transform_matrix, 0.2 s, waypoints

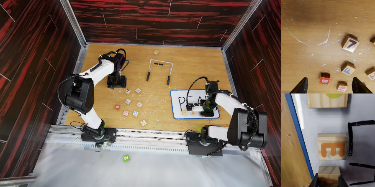R 161 -315 24, -1 -2 -100, 100 -2 -1, 28. L 276 215 98, 1 -1 -100, 5 -100 1, 62. Camera -173 49 889, 46 3 -89, 5 -100 0
right matrix: 0.021 1.000 -0.010 0.161 1.000 -0.021 -0.022 -0.315 -0.022 -0.009 -1.000 0.024; gripper: 0.028
left matrix: 0.999 0.050 0.007 0.276 0.050 -0.999 -0.005 0.215 0.007 0.006 -1.000 0.098; gripper: 0.062

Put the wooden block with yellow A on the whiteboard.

right matrix: 0.000 1.000 0.008 0.164 1.000 0.000 -0.013 -0.313 -0.013 0.008 -1.000 0.026; gripper: 0.000
left matrix: 0.999 0.050 0.007 0.276 0.050 -0.999 -0.005 0.215 0.006 0.005 -1.000 0.098; gripper: 0.063
